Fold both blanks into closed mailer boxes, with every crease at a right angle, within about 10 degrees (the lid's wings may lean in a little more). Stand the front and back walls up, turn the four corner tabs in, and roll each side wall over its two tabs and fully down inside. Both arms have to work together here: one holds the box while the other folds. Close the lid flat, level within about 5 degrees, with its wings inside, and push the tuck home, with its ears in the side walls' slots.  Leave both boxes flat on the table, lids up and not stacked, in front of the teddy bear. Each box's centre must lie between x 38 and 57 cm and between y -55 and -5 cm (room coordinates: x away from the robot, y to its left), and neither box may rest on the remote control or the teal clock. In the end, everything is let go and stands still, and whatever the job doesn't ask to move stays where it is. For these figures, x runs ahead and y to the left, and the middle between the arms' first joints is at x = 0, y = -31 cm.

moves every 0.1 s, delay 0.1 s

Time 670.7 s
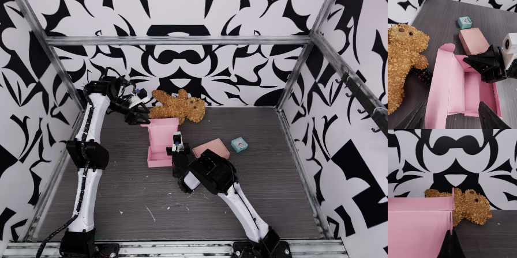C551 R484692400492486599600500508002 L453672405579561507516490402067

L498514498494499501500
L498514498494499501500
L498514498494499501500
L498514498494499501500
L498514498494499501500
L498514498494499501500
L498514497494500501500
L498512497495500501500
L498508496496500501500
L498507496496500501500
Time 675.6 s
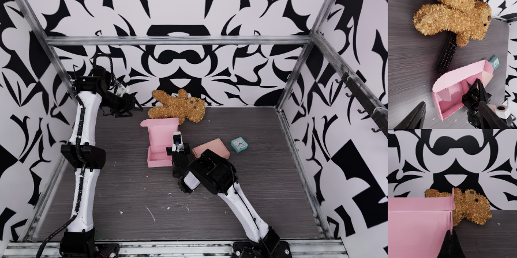C551 R484692400492486599600500508002 L440669409558578525581442494067

L499512475517487493500
L499512475517487493500
L499512475517487493500
L499512475517487493500
L499512475517487493500
L499512475517487493500
L499512475517487493500
L499512475517487493500
L499512475517487493500
L499512475517487493500
L499512475517487493500
L499512475517487493500
L500501493496500500500
L500502488493500500500
L500503482490500500500
L499505477487500500500
L499508473485500500500
L499511472484500500500
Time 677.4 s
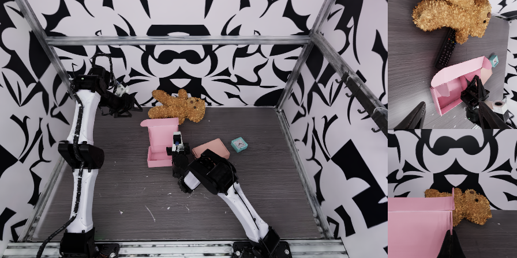C551 R484692400492486599600500508002 L440667404558579519581442498067

L500513472484500500500
L500513474486500500500
L500514474486500500500
L499515472486500501500
L500515483493499500500
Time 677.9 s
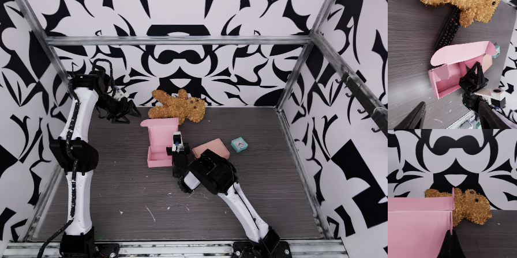C551 R484692400492486599600500508002 L440668396558581509581442506067

L501517493499498499500
L502517506507498499500
L504515525517497498500
L505515539524496497500
L506516545526496497500
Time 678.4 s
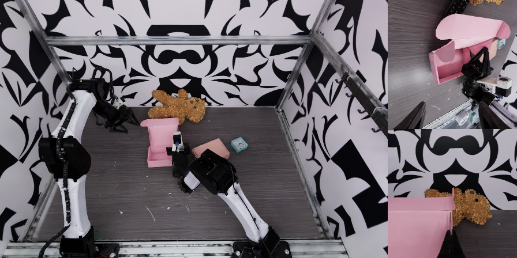C551 R484692400492486599600500508002 L439671388558582504581442511067

L508514547528496497500
L508512547528496496500
L508510544528496496500
L507507543527497496500
L507504541526497496500
